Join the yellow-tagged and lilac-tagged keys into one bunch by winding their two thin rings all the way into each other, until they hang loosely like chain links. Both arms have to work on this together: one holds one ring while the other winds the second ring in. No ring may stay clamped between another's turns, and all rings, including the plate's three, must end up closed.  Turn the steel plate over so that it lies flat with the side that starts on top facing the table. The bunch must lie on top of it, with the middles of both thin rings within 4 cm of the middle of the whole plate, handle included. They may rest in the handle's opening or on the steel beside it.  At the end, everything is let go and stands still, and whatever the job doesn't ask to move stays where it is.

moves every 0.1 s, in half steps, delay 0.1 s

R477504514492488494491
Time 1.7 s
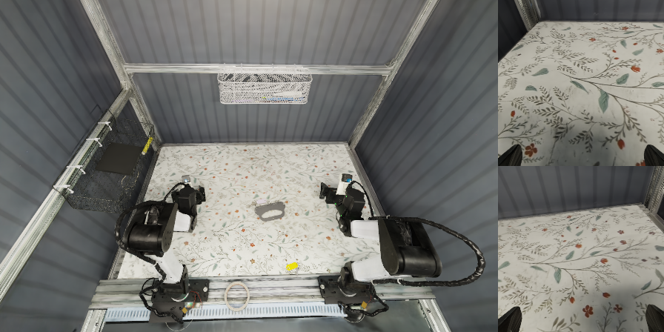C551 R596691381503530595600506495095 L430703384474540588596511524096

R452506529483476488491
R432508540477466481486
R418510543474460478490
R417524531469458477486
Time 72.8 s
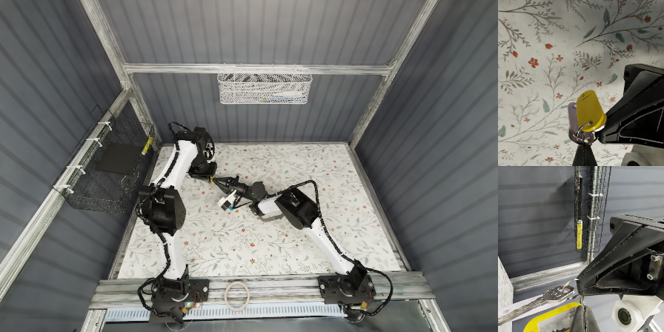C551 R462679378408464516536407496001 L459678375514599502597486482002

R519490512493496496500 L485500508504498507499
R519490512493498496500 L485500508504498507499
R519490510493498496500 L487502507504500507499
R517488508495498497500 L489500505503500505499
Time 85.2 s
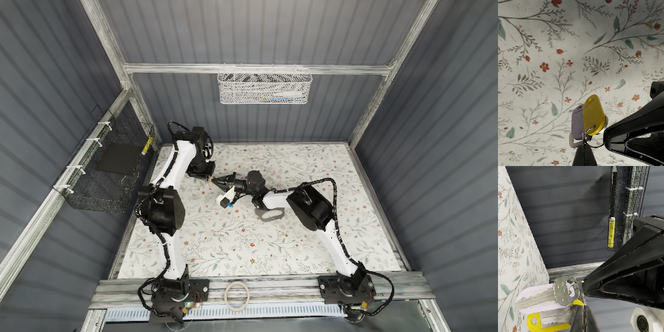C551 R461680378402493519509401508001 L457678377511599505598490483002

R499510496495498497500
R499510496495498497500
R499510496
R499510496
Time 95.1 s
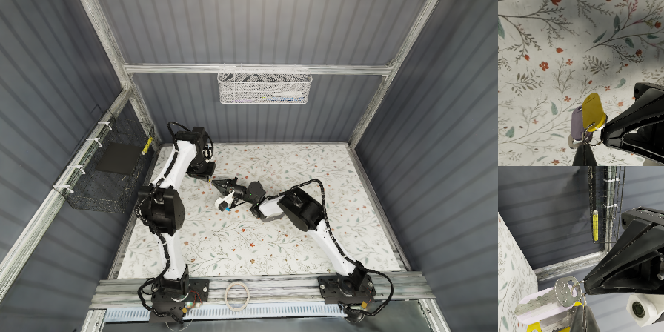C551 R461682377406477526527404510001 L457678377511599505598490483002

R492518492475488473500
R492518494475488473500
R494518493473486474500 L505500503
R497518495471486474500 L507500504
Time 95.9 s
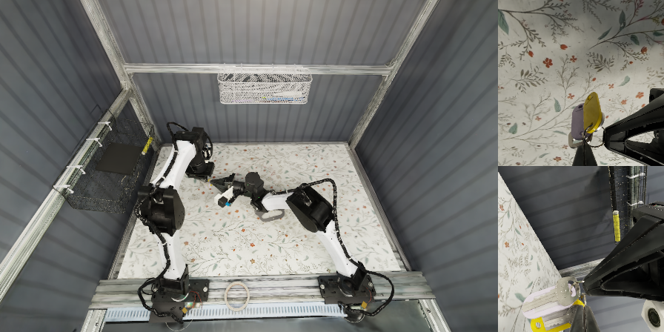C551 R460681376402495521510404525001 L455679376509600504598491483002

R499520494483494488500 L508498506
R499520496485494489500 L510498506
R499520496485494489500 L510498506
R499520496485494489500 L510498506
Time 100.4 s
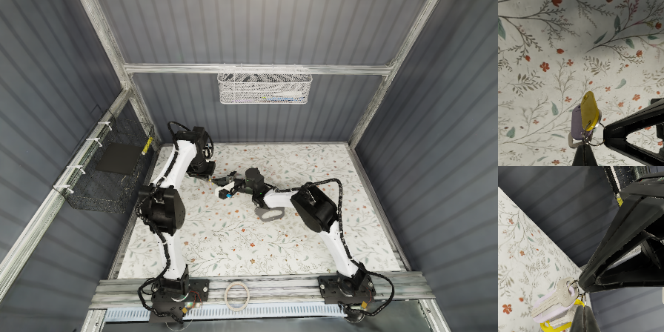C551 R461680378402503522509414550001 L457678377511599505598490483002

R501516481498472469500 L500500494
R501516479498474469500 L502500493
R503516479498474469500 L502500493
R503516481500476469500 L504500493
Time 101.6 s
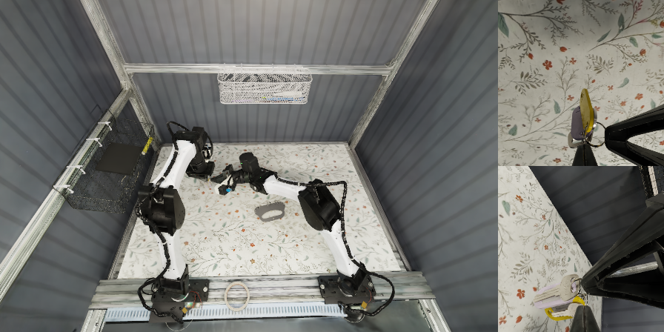C551 R460680378403524505481413546001 L456678377510599504598491483002

R507518486494494493500 L506498500
R507516486494494493500 L506498500
R507516486494494493500 L506498499
R507516486497498497500 L504500499
R509518485500502502500 L504500499
R509516485503504505500
R507516486504506509500
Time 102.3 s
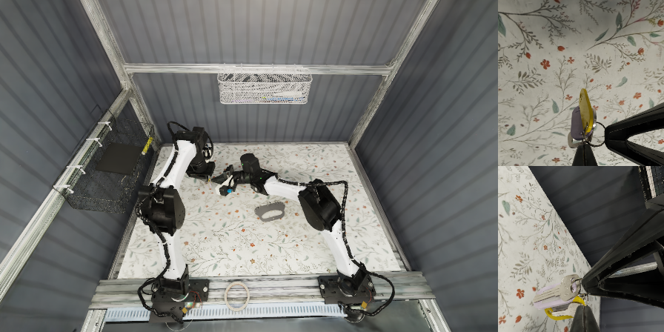C551 R461680378402521506483412544001 L457678377511599503598490483002

R503516489504508509500 L497500503
R503514489504510509500 L495500503
R501514489504510509500 L493500504
R501514489504510509500 L492500502
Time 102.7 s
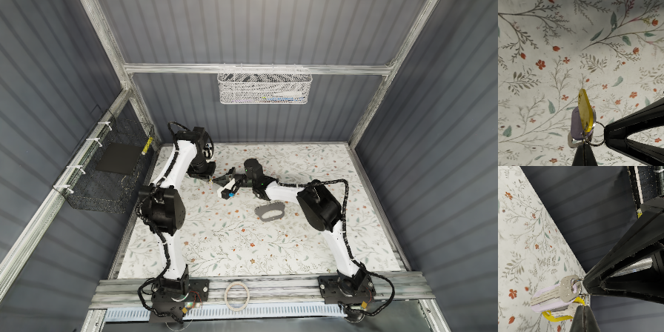C551 R462680377402514510491409540001 L458678376512599503598489483002

R502512491501506506500 L490500502
R500512492 L490500502
R498512492 L488500503
R498512492 L488500503
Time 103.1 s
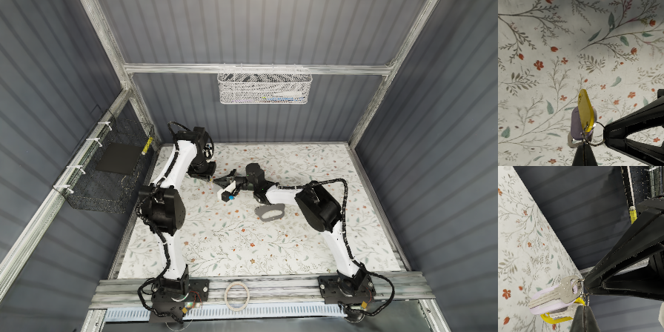C551 R463681377402509515497407537001 L458678377513599503598488482002

R498512490 L488500501
R498512490 L488500501
R498512490 L490500501
R498512490 L490500501
R498512490 L490500501
R498512490 L492500500
R498512490 L494500500
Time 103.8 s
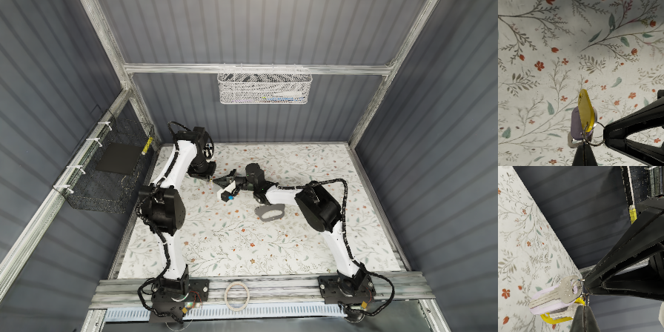C551 R463681377402509516498407537001 L458678377513599504598488482002

R499512490 L494500500501500504507
R499512490 L494500500
R499512490
R499512490
R499512490
R499512490
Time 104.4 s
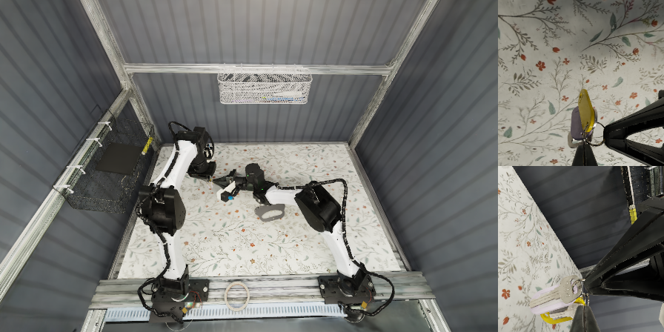C551 R462681377402509516498407537001 L458678377512599504598489482002

R500512492
R500512492
R500512492
R500512492
R502512491
R502512491
R500510492
R500512492
R500512492
R502512493
R504512493
R507512494
R509514494
R509512494
R507512494497496497500
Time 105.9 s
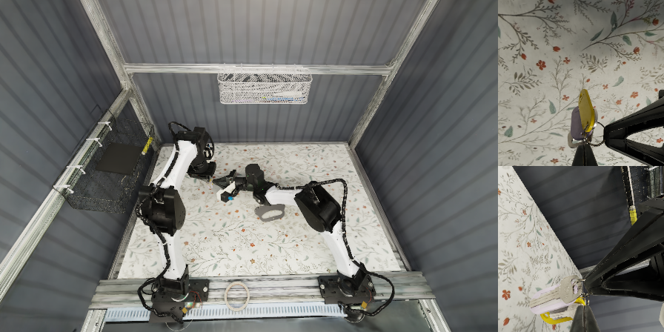C551 R462681377402508516498407537001 L458678376511599504598490482002

R507512494497496497500
R507512494497496497500
R507512494497496497500
R507512496497496497500
R507512494497496497500
R507512496497496497500
R507512494497496497500
R507512494497496497500
R509512496497496497500
R512514497497496497500
R512514497497496497500
R514514499495496497500
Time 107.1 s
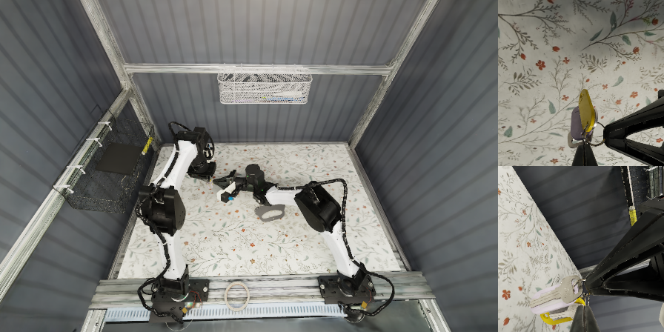C551 R462681377402508516498407537001 L458678376511599504598489482002

R514514499495496497500
R514514499495496495500
R514514499495496495500
R512512499495496495500
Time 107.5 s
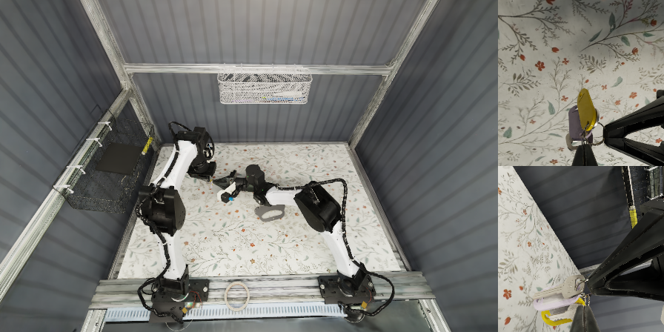C551 R463681377402508516498407537001 L458678377512599504598489481002

R512510499495496497500
R512510499495496497500
R512510499497496497500
R512510499497496497500
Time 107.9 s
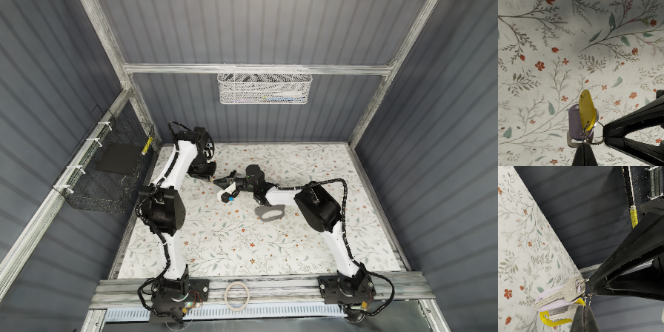C551 R463681377402508516498407537001 L458678377512599504598489481002

R512510499497496497500
R512510499497496497500
R512510499497496497500
R513506503 L499502494
R511506503 L499502494
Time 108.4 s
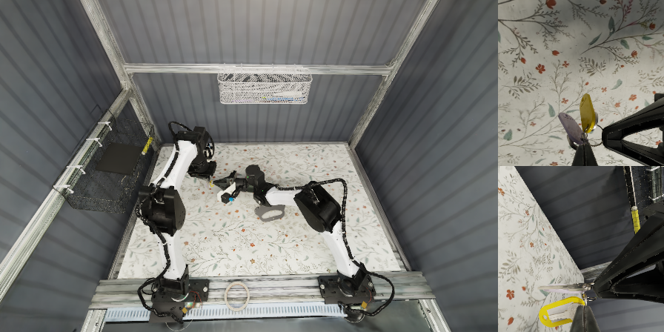C551 R463682376402509516498407537001 L458678377512599505598489481002

R511506503 L499502494
R513506503 L499502494
R513506503 L499502494
R506506500486498503500 L499502494496498501490
R501504498477498508500 L499502494
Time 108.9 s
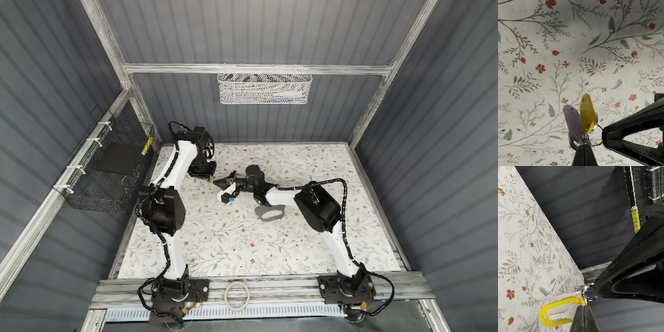C551 R463682376402509515498407538001 L458678377512599505598489481002

R499504496466500511500 L499502494
R497504497460500514500 L499502494
R499504496456502513500 L499500496
R500502498452504514500
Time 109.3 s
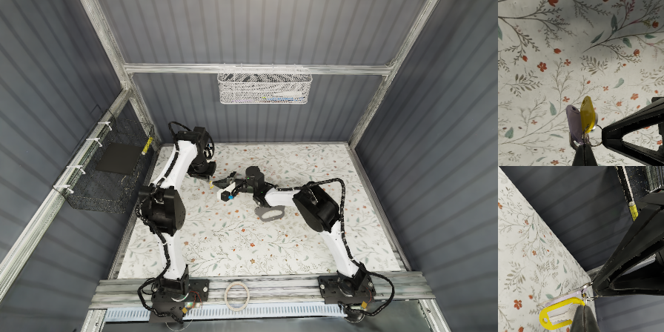C551 R462682376401506515502412548001 L458678377511599505598490482002

R502502500450506513500
R503502503448508513500 L505500503
R503502503445510512500 L505500505
R503502505445512512500 L505500505
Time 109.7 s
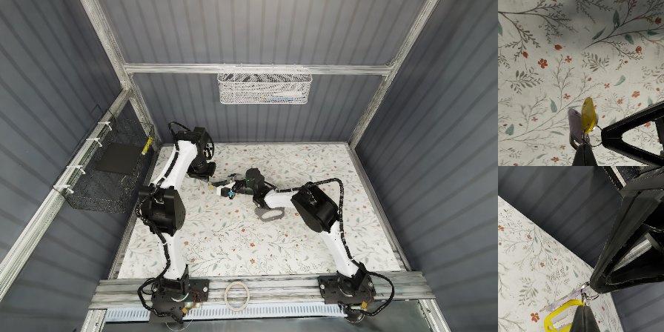C551 R462682374401503516509428569001 L457678376510599503598490482002

R503502503445512512500 L505500505
R503502503445512510500 L505500505
R503502503445512510500 L505502503
R503504503442510508500 L505502503
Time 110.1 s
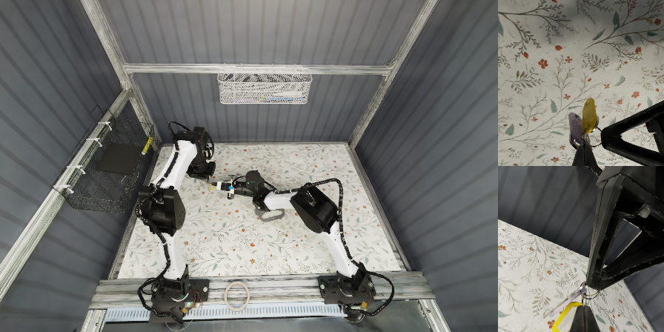C551 R461682374402501520516447583001 L457678376510599504598490483002

R504504501442510508500 L505502503
R504504501440508507500 L505502503
R506504500439508505500 L505502503
R504502501439506505500 L505502503
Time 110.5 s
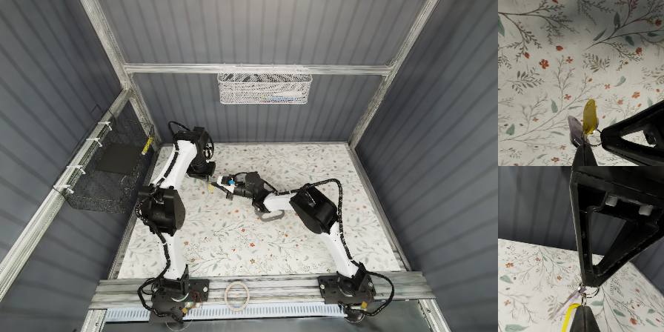C551 R461682374403501523522466592001 L457678376510599504598491483002

R504502499439506505500 L505502503
R504502499439506505500 L504502501
R504502499453504502500 L504502501
R504502499469504500500
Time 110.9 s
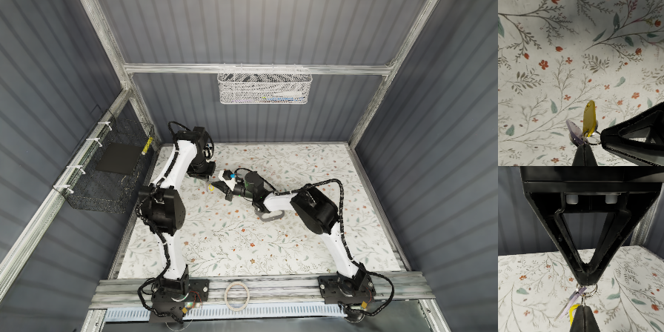C551 R461682374403503525525494597001 L457678377510599504598490483002

R503502497481502497500
R503502497487502497500
R503500497491502496500
R503500497493502496500
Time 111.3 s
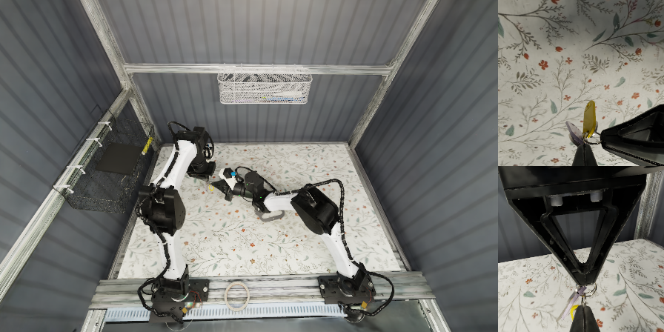C551 R461682375403504526526502597001 L457678377511599504598490483002

R503500497493502496500
R503500497493502496500
R503500497493502496500
R503500497495500495500
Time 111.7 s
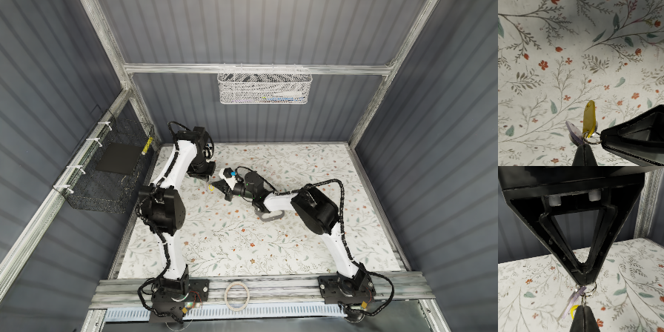C551 R461682375403504526526503597001 L457678377511599504598490483002

R503498497482498501500
R503496497468498504500
R501496498454496507500
R502494500449494509500
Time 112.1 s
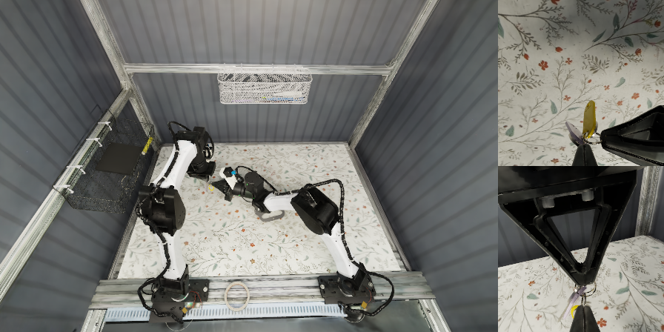C551 R461682375404504526526507596001 L457678377511599504598490483002

R502492500447494509500
R502492500445492510500
R501492498445494510500
R501490498445496510500
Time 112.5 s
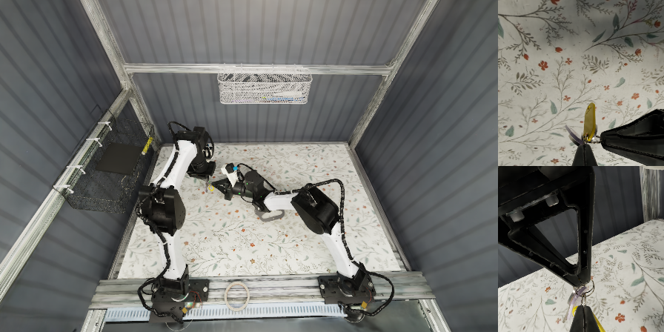C551 R461682375403504525525533591001 L457678377511599504598490483002

R501490498445498510500
R501490498445498510500
R501490498444498508500
R501488496444498508500
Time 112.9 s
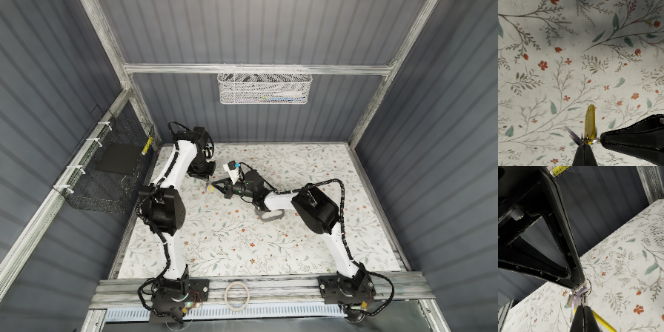C551 R461682375403505524523555580001 L457678377511599504598490483002

R501488496444500508500
R501490496444500506500
R501490498444500506500
R501488498444500506500
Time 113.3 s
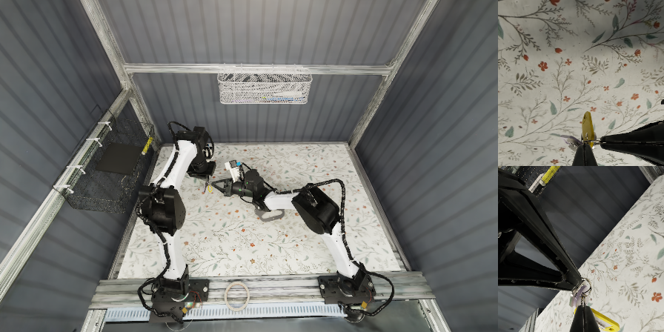C551 R461682375403506524521572566001 L457678377511599504598490483002

R500490498458500504500
R500490498472498503500
R501490498485498500500
R501490498491498498500
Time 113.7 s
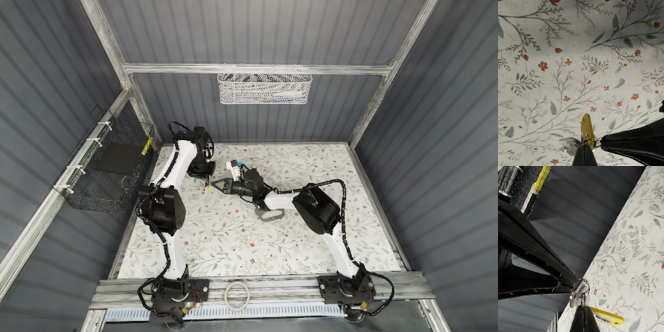C551 R461681375403507524518585549001 L457678377511599504598490483002

R501490498493498498500
R501490498
R501490498
R501490498
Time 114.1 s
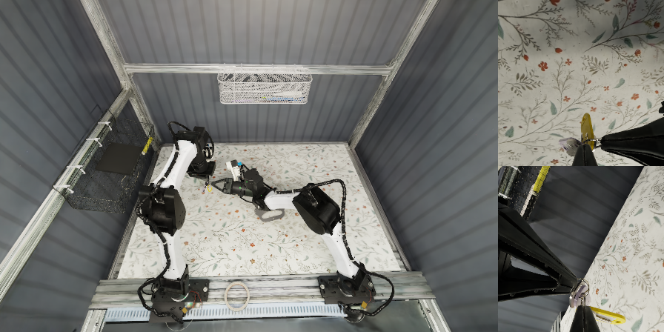C551 R461681375403507524518586547001 L457678377511599504598490483002

R501490498
R501490498
R501494498487498499500
R501498498476500502500
R501498498478500501500
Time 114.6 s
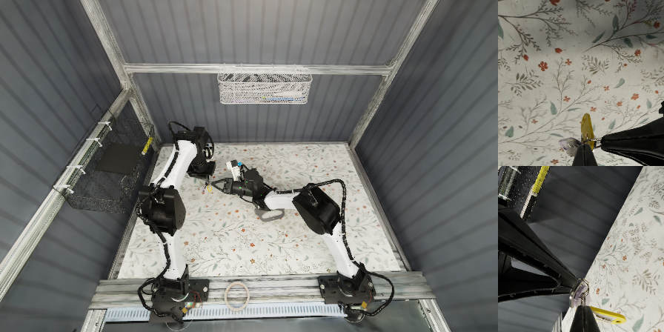C551 R461681375403507524518588545001 L457678377511599504598490483002

R501498498484500500500
R501498498489498499500
R501500498493498498500
R501500498495498497500
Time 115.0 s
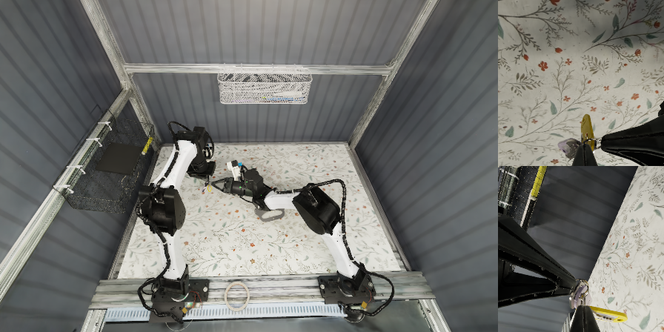C551 R461681375403507524516591539001 L457678377511599504598490483002

R501498498
hold
R501498498
hold
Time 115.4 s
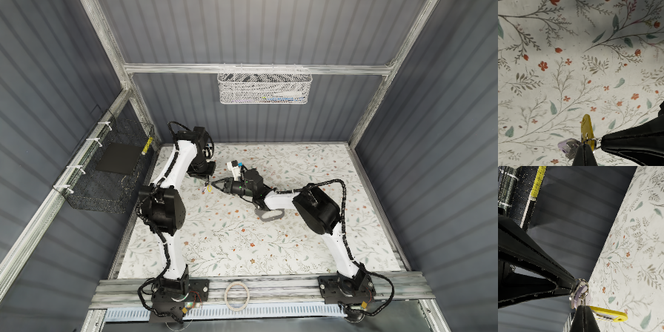C551 R461681375403507524516591538001 L457678377511599504598490483002

R501498498
R501496498
R502492500
R502490500
R502486500
R502484501
R502480501
R502478501
R505474503
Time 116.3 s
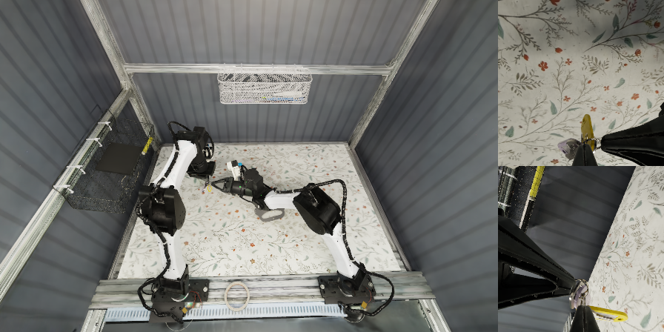C551 R461681375403508524517591537001 L457678377511599504598490483002

R505476503
R505476503
R505476503
R503476503
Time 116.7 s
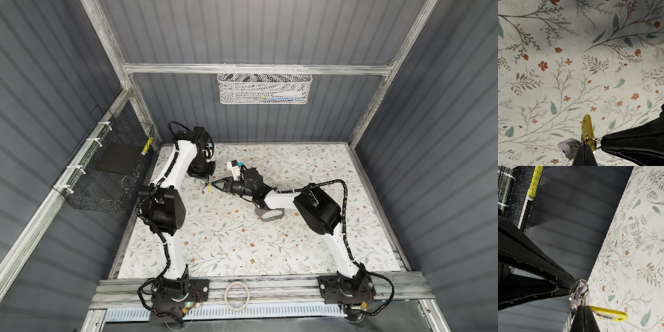C551 R461681375403509523518591537001 L457678377511599504598490483002

R503476503
R505476503
R505476503
R505476503
R505474503
R505476503
R505474503
R505476503
R505476503
R505476503
R505476503
R505474503
R505476503
R503476503
R503476503
R505476503
R505464513503504505500
R505452521505508511500
R505452521505508511500
R505454521505508511500
R507456521506508509500
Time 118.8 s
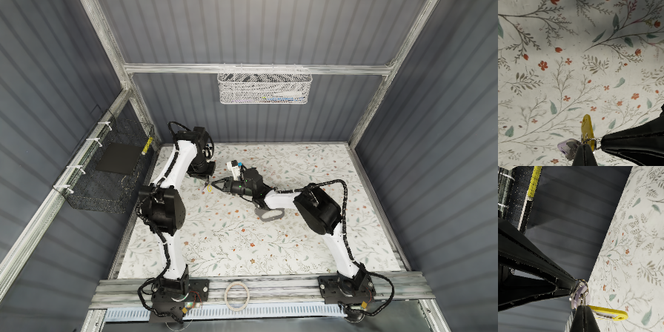C551 R461681375403510523517592535001 L457678377511599504598490483002

R505456521508508508500
R506464517508506506500
R505472513507504504500
R505478511507502502500
R505478511507502502500
R504482509507502502500
R503488505506500500500
R503494503506498499500
R502498501506498499500
R502498501506498499500
R502498501506498499500
R502498501506498499500
R502498501506498499500
R502498501
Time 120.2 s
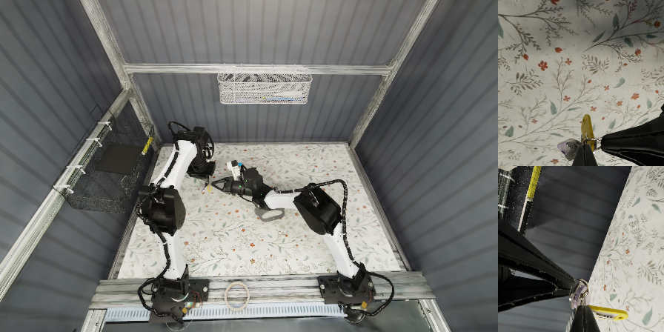C551 R461681375403510523517592534001 L457678377511599504598490483002

R502498501
R502498501
R502496501
R500496502
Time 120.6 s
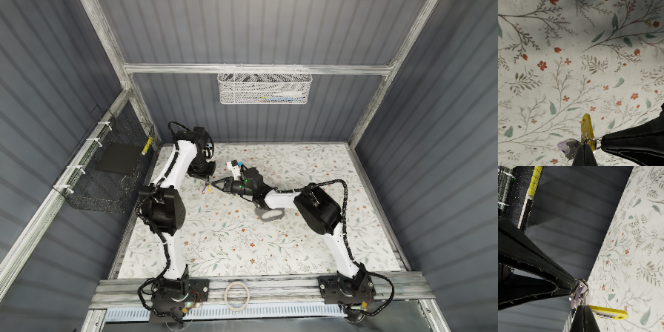C551 R462681375403510523518591537001 L457678377511599504598490483002

R500496502
R500496502
R500496502
R500496502
R500496502
R500496502
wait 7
R500496502
R500496502
hold
R500496502
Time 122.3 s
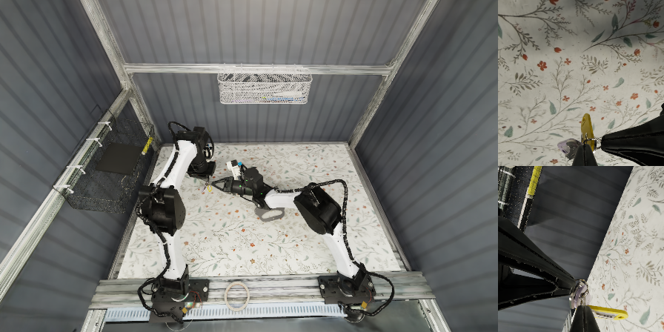C551 R462681375403510522518591537001 L457678377511599504598490483002

R500496502
R500496502
R500496502
R500496502
R502496501
R502496501
R500496502
R500496502
R503496503
R500496502
R500496502
R500496502
R500496502
R500496502
hold
R500496502
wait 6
R500494502
R501492504
R499488504
R499486504
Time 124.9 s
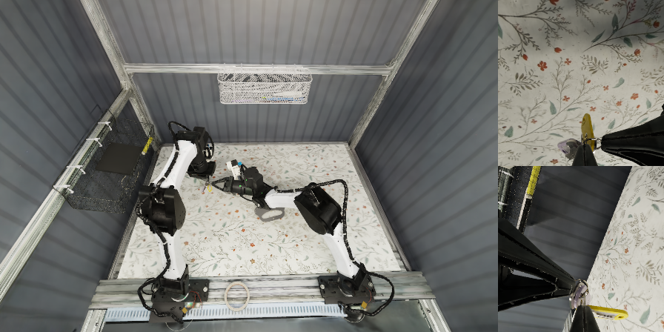C551 R462681375403511522518592536001 L457678377511599504598490483002

R499484502
R499482502
R499482502
R499482502
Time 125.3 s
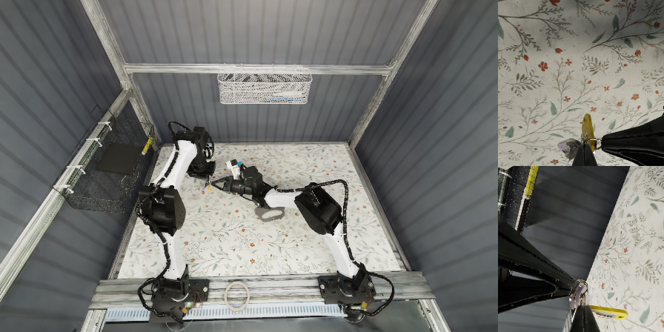C551 R461681375403512522519592535001 L457678377511599504598490483002

R499482502
R499482502
R498482500
R498482500
R498482500
R499482502
R498484500
R500484500
R500486500
R500486500
R500486500
R500486500
R500486500
R500486500
R500488500
R500488500
R500488500
R500488500
